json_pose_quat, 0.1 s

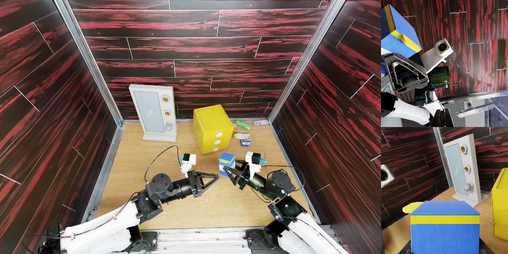R 225 -107 299, 61 79 0, 76 -59 -28, 49. L 144 -31 365, 25 -96 11, -11 9 99, 0. Camera -76 60 882, 66 -2 -75, -2 -100 1
{"right": {"position": [0.225, -0.107, 0.299], "rotation": [0.397, -0.672, -0.220, -0.585], "gripper": 0.049}, "left": {"position": [0.144, -0.031, 0.365], "rotation": [0.736, 0.663, 0.057, 0.124], "gripper": 0.000}}

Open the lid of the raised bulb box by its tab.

{"right": {"position": [0.197, -0.104, 0.349], "rotation": [0.458, -0.567, -0.303, -0.614], "gripper": 0.047}, "left": {"position": [0.144, -0.041, 0.379], "rotation": [0.782, 0.609, 0.089, 0.099]}}
